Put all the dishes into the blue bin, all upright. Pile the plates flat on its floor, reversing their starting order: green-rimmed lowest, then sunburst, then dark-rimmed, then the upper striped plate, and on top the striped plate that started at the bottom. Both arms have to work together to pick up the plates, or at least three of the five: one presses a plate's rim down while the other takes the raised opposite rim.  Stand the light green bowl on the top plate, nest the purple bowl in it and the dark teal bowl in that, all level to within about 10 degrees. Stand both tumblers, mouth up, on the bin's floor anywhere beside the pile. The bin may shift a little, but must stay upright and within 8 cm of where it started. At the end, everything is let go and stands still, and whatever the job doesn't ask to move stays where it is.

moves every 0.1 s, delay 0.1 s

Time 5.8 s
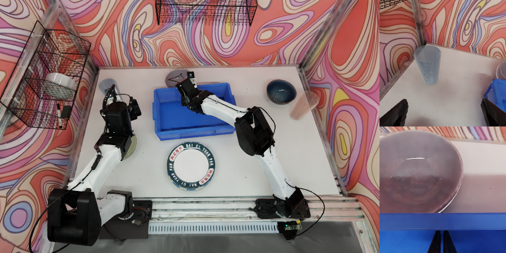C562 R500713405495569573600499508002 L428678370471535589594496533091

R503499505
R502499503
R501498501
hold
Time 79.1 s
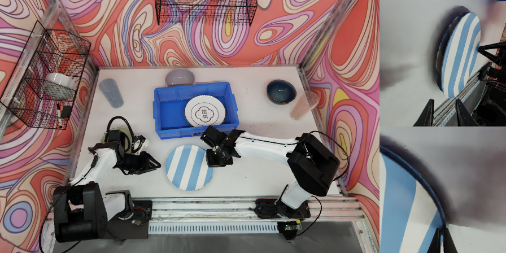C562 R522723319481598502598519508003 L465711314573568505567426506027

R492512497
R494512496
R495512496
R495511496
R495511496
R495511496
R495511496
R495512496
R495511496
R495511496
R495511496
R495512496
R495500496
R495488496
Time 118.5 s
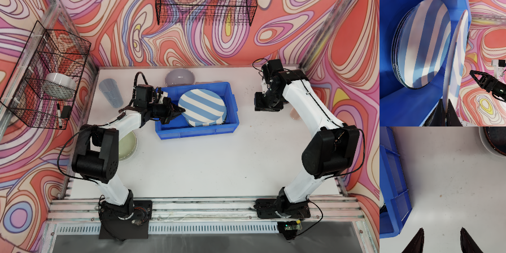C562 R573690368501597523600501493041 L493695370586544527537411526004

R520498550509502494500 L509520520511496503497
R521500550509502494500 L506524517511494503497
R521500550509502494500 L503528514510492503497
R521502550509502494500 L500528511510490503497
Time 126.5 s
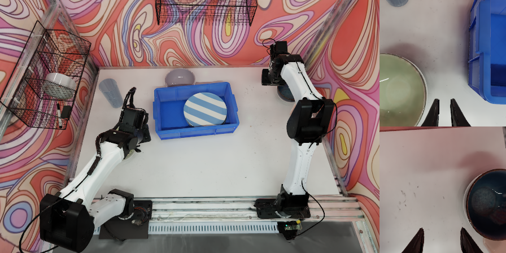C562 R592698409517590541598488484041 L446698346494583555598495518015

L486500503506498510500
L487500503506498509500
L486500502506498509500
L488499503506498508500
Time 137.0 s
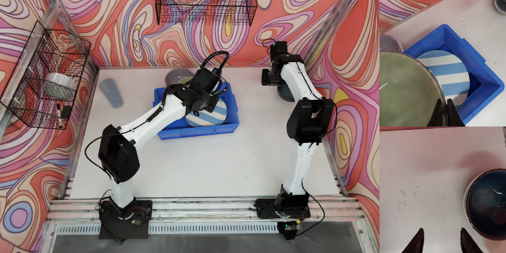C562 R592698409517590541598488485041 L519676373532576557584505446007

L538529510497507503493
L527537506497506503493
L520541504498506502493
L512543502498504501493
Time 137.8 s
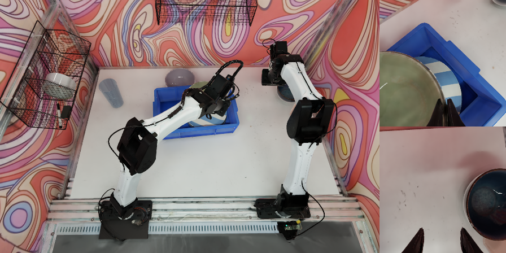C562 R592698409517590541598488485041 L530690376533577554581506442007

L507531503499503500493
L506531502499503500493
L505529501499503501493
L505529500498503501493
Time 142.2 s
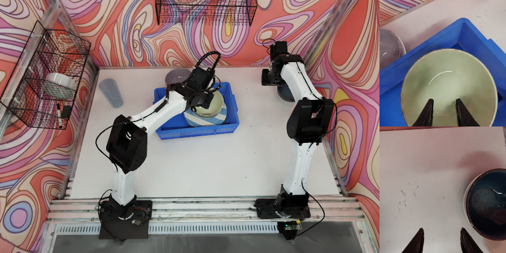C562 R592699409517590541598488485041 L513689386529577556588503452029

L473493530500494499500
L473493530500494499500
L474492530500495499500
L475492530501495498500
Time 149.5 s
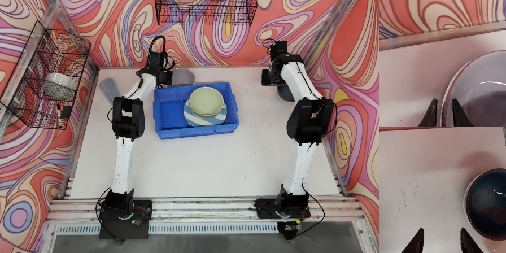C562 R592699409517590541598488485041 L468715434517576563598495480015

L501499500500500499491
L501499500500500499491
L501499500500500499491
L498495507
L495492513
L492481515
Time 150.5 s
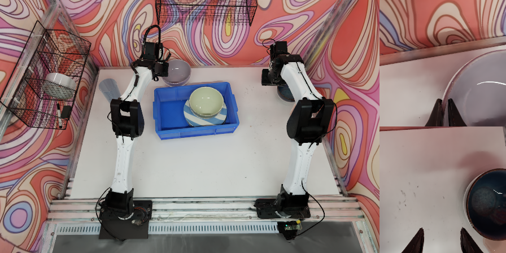C562 R592699409517590541598488485041 L463704438515575565598496482010

L493460486504503498491
L490440480506504497491
L488417479510505495491
L494424487510505495491
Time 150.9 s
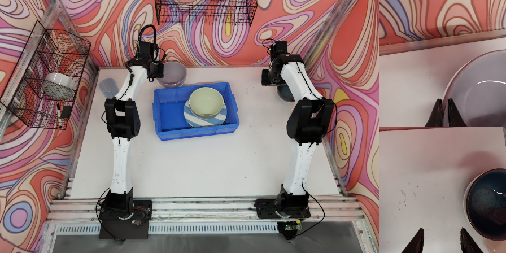C562 R592699409517590541598488485041 L457701433513578561599496484010

L494427481507506495491
L490436477504507495491
L489440467500507496491
L490430461501507496491
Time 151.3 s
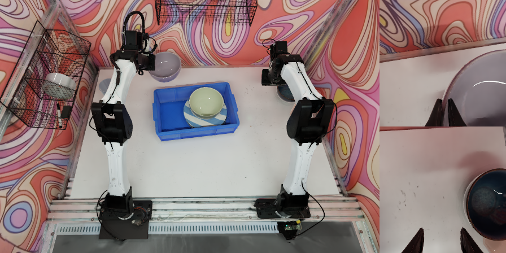C562 R592699409517590541598488485041 L452682426516575564598494482010

L498429459504506497491
L510433458506505497491
L514453470505505497491
L524475472503504499491
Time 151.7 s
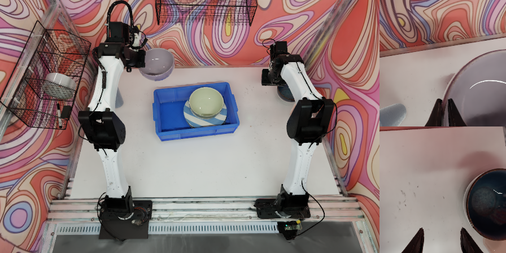C562 R592699409517590541598488485041 L447665414517575564598494481010

L531494474502503500491
L536505472501501502491
L537497475505500502491
L535486482510498502491
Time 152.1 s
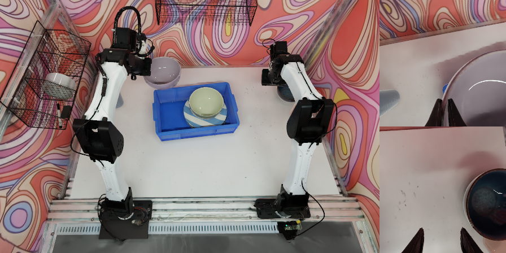C562 R592699409517590541598488485041 L456667402517579559597496478010

L532483485512497502491
L531486487512498501491
L532491487510499501491
L532496487509501500491
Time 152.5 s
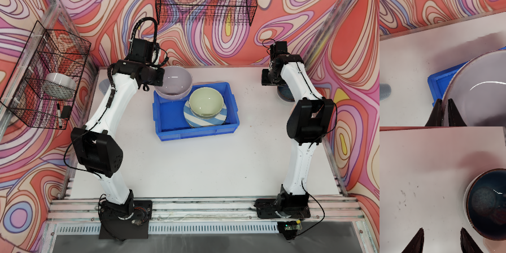C562 R592699409517590541598488485041 L467667392514578561597501476010

L532498486508503499491
L533499485507507498491
L533498485506510496491
L535499485506514495491
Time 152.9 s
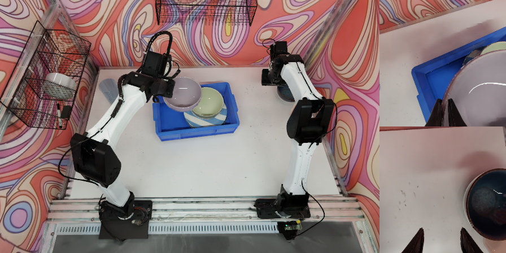C562 R592699409517590541598488485041 L476672382516579559595503470010

L535501486505517493491
L530498492504516493491
L529497494504516493491
L528495496504516493491
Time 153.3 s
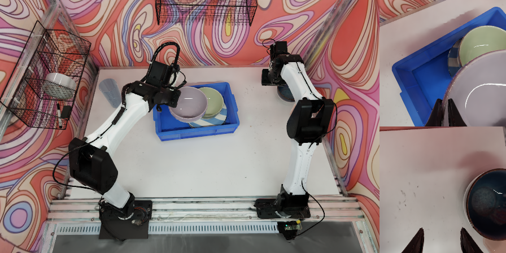C562 R592699409517590541598488485041 L482676376525579555591501458010

L528497494504515493491
L526496494503515493491
L524494496504513493491
L522493498504511493491
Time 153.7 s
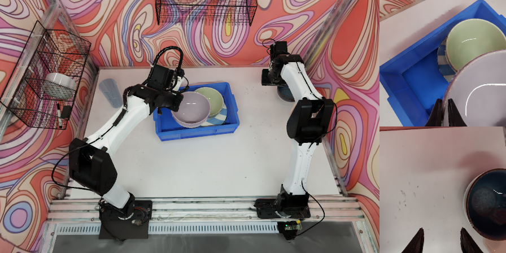C562 R592699409517590541598488485041 L486679373532580551586498449010

L521492498504510493491
L521493498504510494491
L521493498503510494491
L520493498503510494491
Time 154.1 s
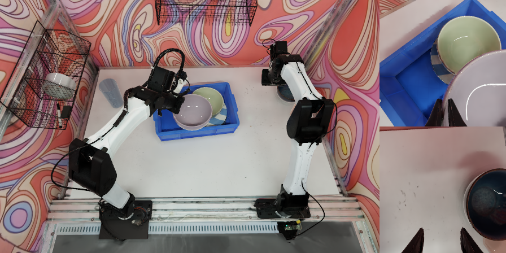C562 R592699409517590541598488485041 L488680371536579549583497444010

L518492499503508494491
L516492500503507494491
L515492501503506495491
L514491502504505495491
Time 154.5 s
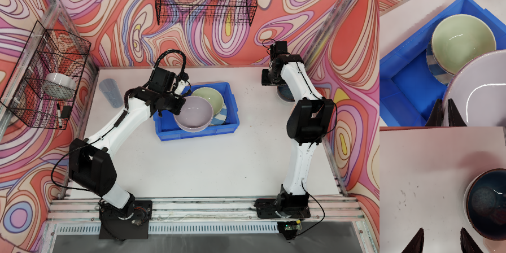C562 R592699409517590541598488485041 L489680370539579547580496441010

L514491503504505495491
L514491503503504495491
L512491502503504495491
L508493502502503496491
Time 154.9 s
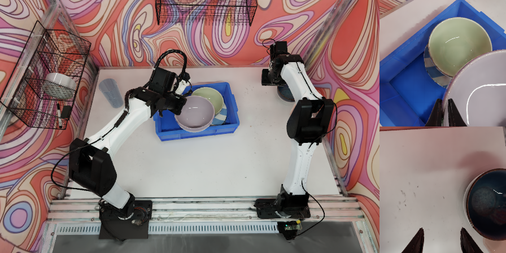C562 R592699409517590541598488485041 L491679370542578547579495438010

L505495502502501498491
L502497502
L500498501
hold
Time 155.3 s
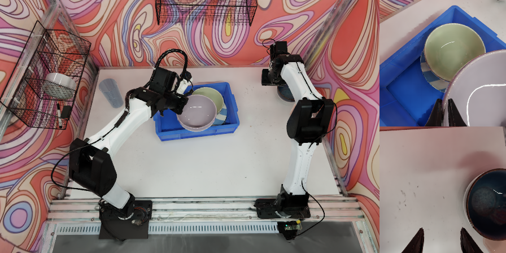C562 R592699409517590541598488485041 L493678370545576547577494437010

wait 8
R513499503500497500500 L504500515
R525498506500494500500 L508500528
R536498508500491500500 L513502541500498500491
R541497511500490500500 L514512546498498500491
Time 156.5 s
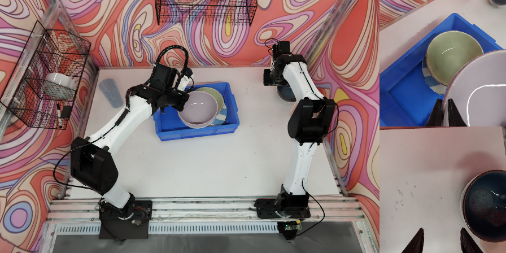C562 R596698410516590541598488487041 L495675374546574550577495437010

R528510509500490500500 L512520545496497501491
R512523506499491500500 L512520544496497501491
R500533503499493500500 L510518544497497501491
R494537504500494501500 L509519543497497501491
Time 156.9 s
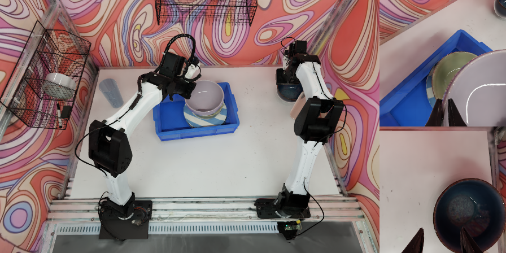C562 R608701411515590541599488491041 L501676388546573551578495437010

R495526506501496501500 L504520529496498502491
R496520508502497500500 L500531519495498502491
R496517508503498500500 L497538510495498503491
R496517505 L498538509495498502491
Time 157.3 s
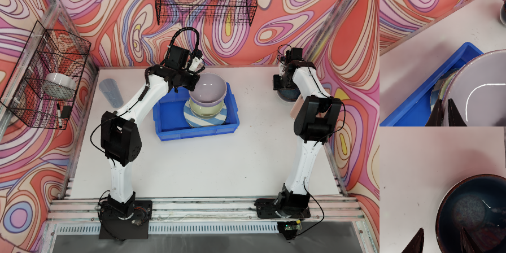C562 R607709411514590540599488494041 L504677397546572552578495438010

R496513503 L497541508496498502491
R497506505 L497543507496498502491
R496504505 L496543506496499502491
R496505503 L496538506496499502491
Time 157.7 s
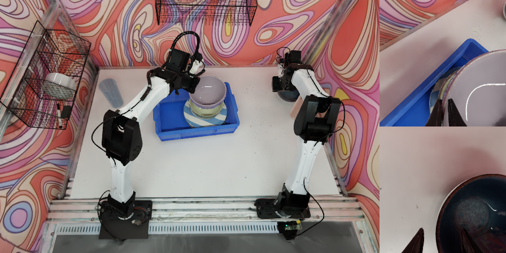C562 R607711411514590541599488494041 L505682398545573552579495439010

R496505503 L497532507497499502491
R496505502 L497530506497499501491
R496506501 L496532505497499501491
R496505501 L496534504497499502491
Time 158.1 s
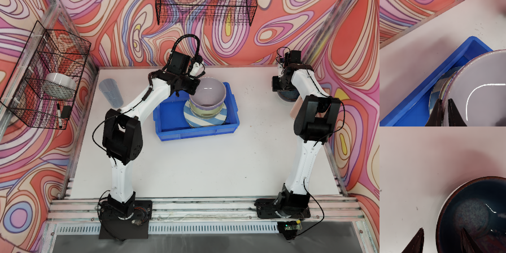C562 R607711412514590542599488494041 L505685398545573552579495439010

R497503500 L495535504496499502491
R498502500 L496530504497499502491
L496527505497499502491
L496527504497499502491
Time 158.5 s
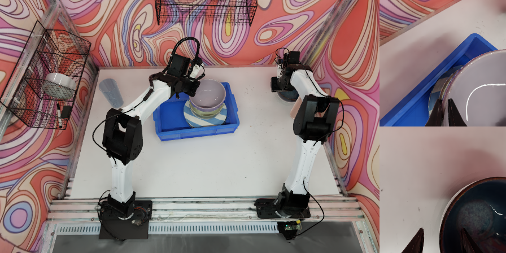C562 R606713412513590542599488495041 L505688398545573552579495439010

L496526504496499502491
L495526503496499502491
L495527503496499502491
L495524502496499502491
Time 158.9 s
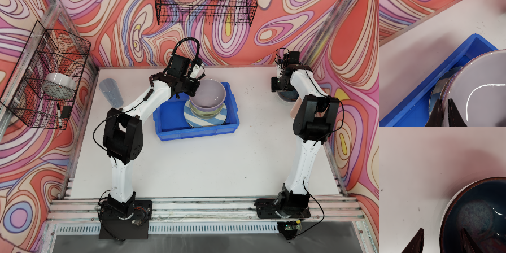C562 R606713412513590542599488495041 L505689399545573552579495439010

L497517501497499501491
L499505500
hold
hold
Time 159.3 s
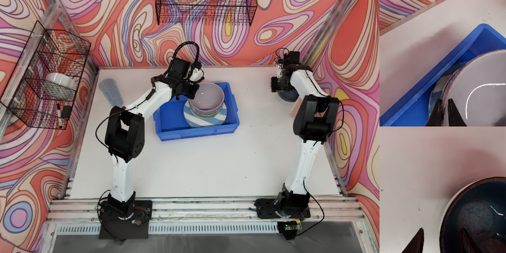C562 R606713412513590542599488495042 L504695399544575550579494439010

R500499500500500500460 L499499500500500500521
R500499500500500500460 L499499500500500500521
R500499500500500500479 L498500500500500501517
R501499500500500500495 L497503496
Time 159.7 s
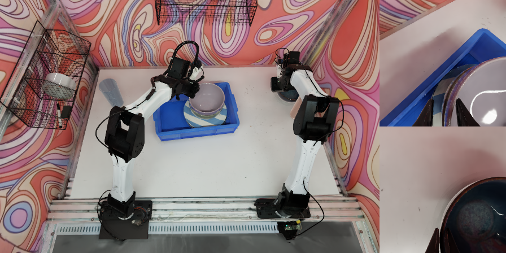C562 R606713412513590542599488495006 L504693400545573552580494440029

R500499500500500500495 L498504495498500502500
R500499500500500500495 L498504495498500502500
L493492489498500502500
L488479483498500502500
L487476482
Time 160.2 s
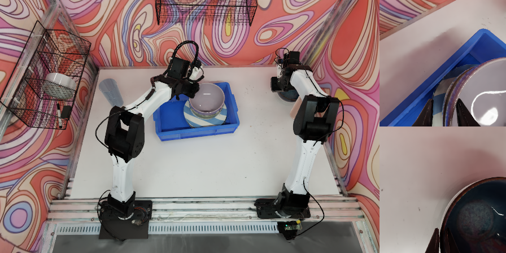C562 R606713412513590542599488495006 L504693400544574551580493440029

R492487501 L480466481500498501500
R483476503 L474465480501496502500
R472467504 L467480482500491502500
R466458507 L462493486501487503500
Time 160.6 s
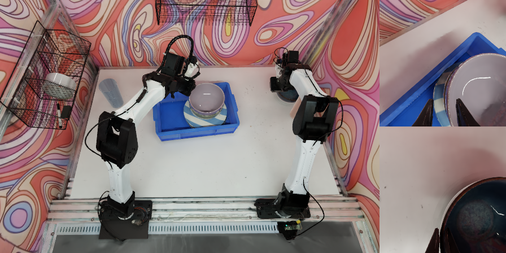C562 R604712411512591539599489496006 L499683395544572553581494442029

R470457509504501499495 L465503491501486503500
R475454504505502498495 L467505498503485503500
R480454498505502498495 L468500502505484502500
R483456493504502497495 L468496503507484501500
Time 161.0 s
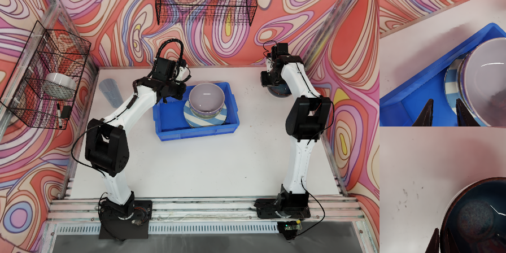C562 R591704412508592539600491500006 L488684391534574557588496452029

R484449488506501497495 L467492503508483500500
R484438487508500497495 L467491504508483500500
R484429484511499497495 L467492504508483501500
R485422481512499497495 L467494504508483501500
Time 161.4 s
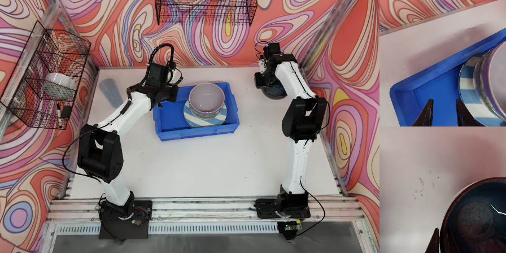C562 R583702408506594534600492504006 L479685390525572564594498465029

R492431487512500497495 L476494503507487501500
R492437485511500497495 L475494503507487501500
R492443482509500497495 L474493503507486501500
R487443478508499497495 L468495502507484501500
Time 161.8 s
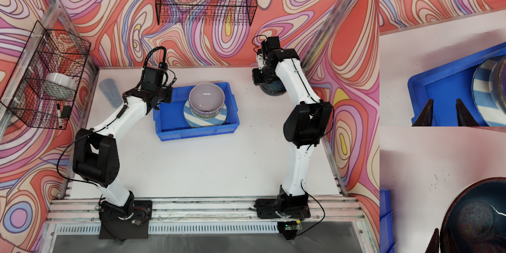C562 R576690403504593538599492508006 L471685390516570570597500477029

R482437476509498497495 L464495502507482501500
R481434475510497498495 L464495502507482501500
R480434477511497498495 L460495501508480502500
R481435479512498498495 L455496500509478502500
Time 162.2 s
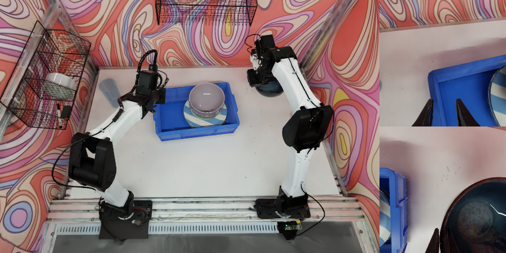C562 R568683396503593536599492514006 L462686390505567574600502492029

R479438482513498499495 L451496499509476502500
R477441482512497499495 L448495500510475502500
R475446484512497499495 L448494500510474502500
R473450485512497499495 L448495499510474502500
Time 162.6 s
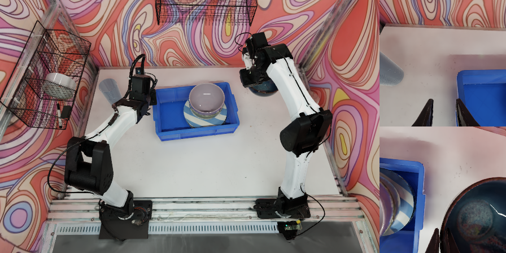C562 R557675390500593537597492521006 L448687389487563576599503514029

R472458488512497499495 L448495498510474503500
R471463490512497500495 L448495497510474503500
R471468495512497500495 L450495496509475503500
R470471499512498501495 L452495496509476503500
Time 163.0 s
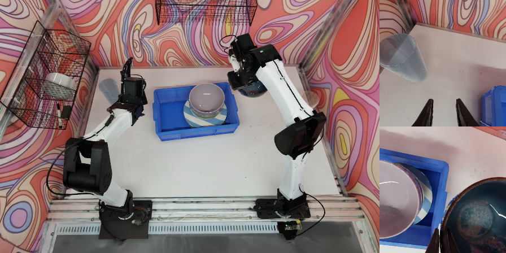C562 R545672385497592538595491529006 L433688389468558575593503537029

R470476503513498501495 L457497496508478503500
R471483507512498501495 L463500496506481503500
R480487510510500500495 L474502497504486502500
R483490513510500500495 L484504498502490502500
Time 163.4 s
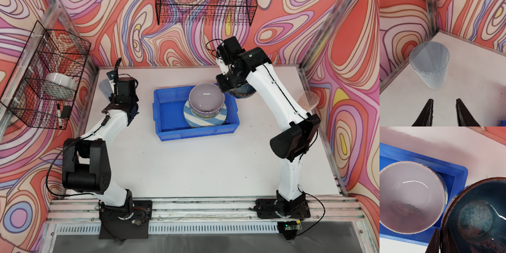C562 R533671382493591541593492536006 L421686388454552572584500554029

R486488514510501500495 L491507498500494502500
R487484514511501501495 L494508498499496502500
R487480513512501501495 L495509499499496502500
R489479514512501502495 L495510498498497502500
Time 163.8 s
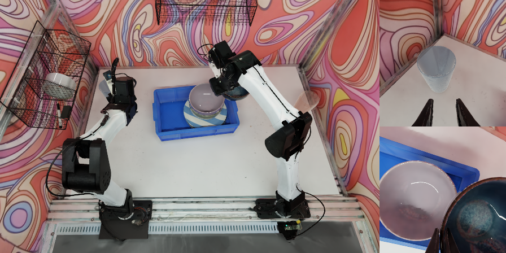C562 R528675382493592539592491539006 L419685388451550572582499557029

R490479514512502502495 L495510498498497502500
R488480514511501503495 L496509498498497502500
R487481513510501503495 L497506499498498502500
R487483512510500503495
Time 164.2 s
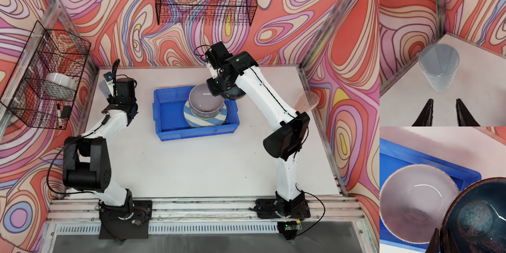C562 R526675382493591541591489539006 L418687388449550570581501559029

R489483511509501503495
R493483510509501502495
R496483511508502502495
R497484510508502502495
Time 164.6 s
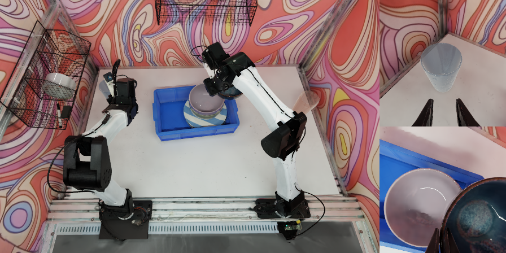C562 R523675383492590542591489540006 L418687387448550569580502560029

R497483510508502502495
R498483509508502502495
R498484509508502502495
R500485509507502502495
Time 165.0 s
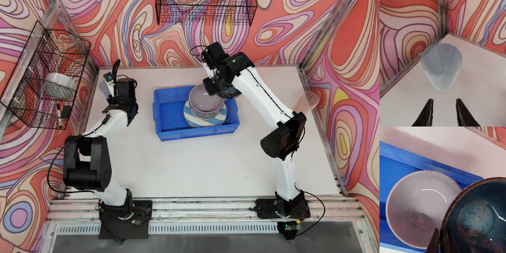C562 R523674383491590544591489540006 L418687387448550569580502560029

R501487507506502501495
R502489504504501501495
R502492502
R502495500
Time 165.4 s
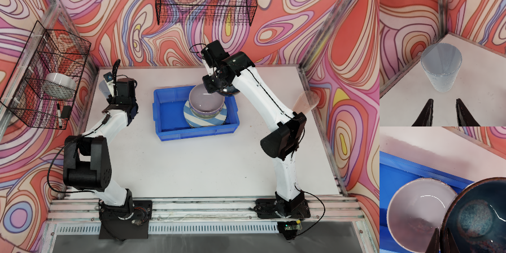C562 R522672385491587548592488538006 L418687387448550569580502560029

R502496499
R502496499
R502496499
R502496499
R502496499
R501496499
R501497498
R501497498
R501497498
hold
R500502499
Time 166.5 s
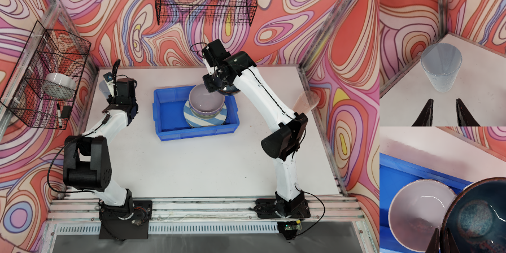C562 R522670385491587549592489538006 L418687387448550569580502560029

R499505500
R499505500
R499505500
R487506493499497499495 L501499500500500500540
R474507486499493499495 L501499500500500500540
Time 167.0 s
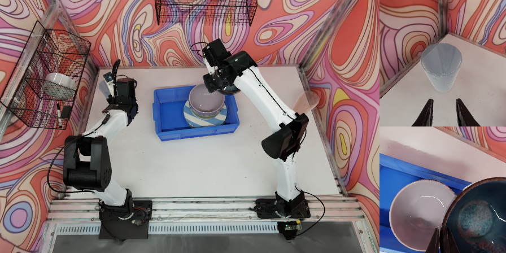C562 R522670385490586549592489538006 L418687387448550569580502560038

R463508481499491499495 L492504507500500500540
R456509477499489499495 L483508515500500500522
R456514479499489498495 L479512522501501500513
R459519483498490498495 L478512526
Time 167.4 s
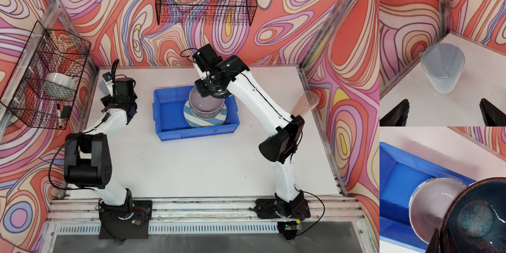C562 R513669379486586548588489546006 L415690389447551567580503561088

R470530492497493497495 L484509528503502499500
R479538499496496496495 L488505528504503499500
R486538504496498496495 L493501523505503499500
R491539504495498496495 L494501519504503500500
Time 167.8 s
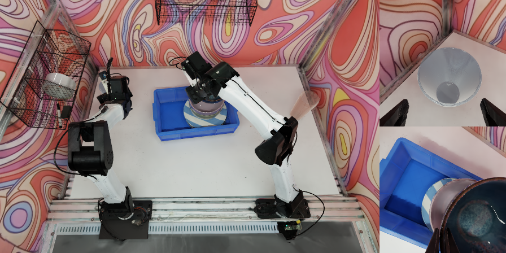C562 R505672375483587547585488552006 L408695396447553566579503561089

R492538504495498496495 L494500517504502500500
R493537503495498496495 L494500517504502500500
R493534503496498497495 L495500514503501500500
R493532502496498497495 L496499512503501500500
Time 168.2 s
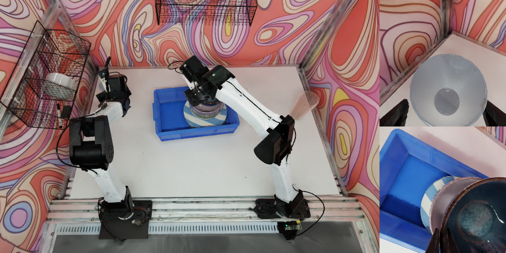C562 R504678375485588545584488552006 L406698400447552567580503560089

R494531502496499497495 L497498512503502500500
R495527501497499498495 L496499512503502500500
R495528501497499498495 L495500511503501500500
R496527501497499498495 L496500510503501500500
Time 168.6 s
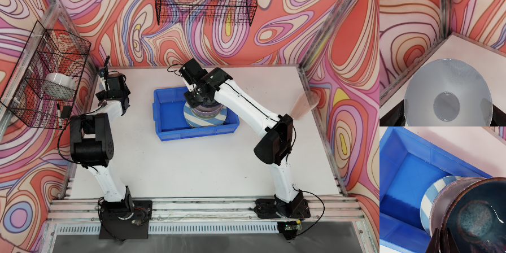C562 R504682376485588544584488552006 L404699402447552567580503560089

R496519500497499498495 L499498508503501500500
R496514501 L500496507503502500500
R497514500498499498495 L501494506503502500500
R497514500498499498495 L500495506503501500500
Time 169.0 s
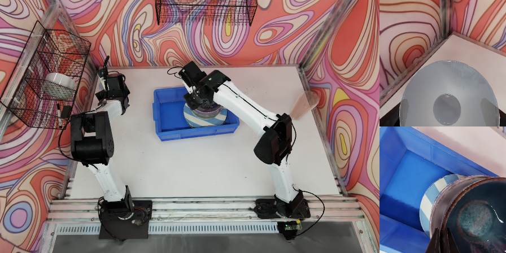C562 R503684376485589544584488553006 L404700403447552567580503560089

R497514500498499498495 L500495505503501500500
R497514500498499498495 L500495505503501500500
R498514499497499498495 L500496504
R498512499498499498495 L500498503
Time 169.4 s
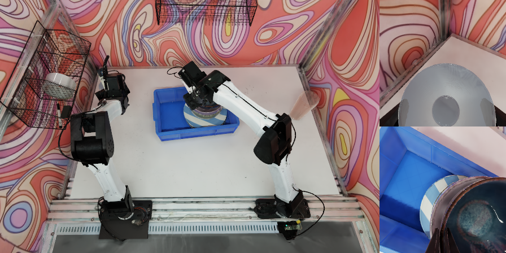C562 R503685376485589544584488553006 L404699404448551568580502560089

R500509499 L500499502
R502504500
R502499501
R501497501
